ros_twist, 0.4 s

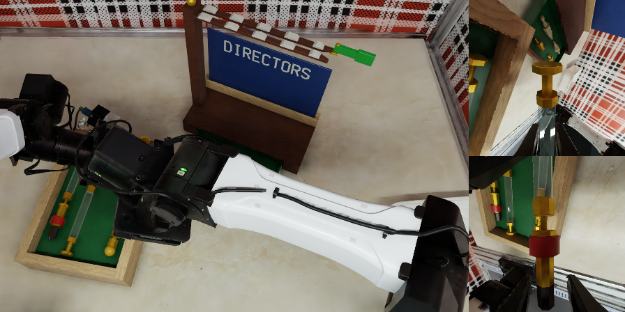R 182 123 164, 3 40 -92, -6 -92 -40, 36. L 313 143 131, 1 -85 -52, 31 -50 81, 14. Camera -6 0 755, 47 -4 -88, -2 -100 3

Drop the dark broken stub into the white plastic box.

right_twist: {linear: {x: 0.000, y: 0.001, z: 0.002}, angular: {x: 0.00, y: 0.00, z: 0.00}}
right_gripper: {position: 0.036}
left_twist: {linear: {x: 0.000, y: 0.000, z: 0.000}, angular: {x: 0.00, y: 0.00, z: 0.01}}
left_gripper: {position: 0.000}
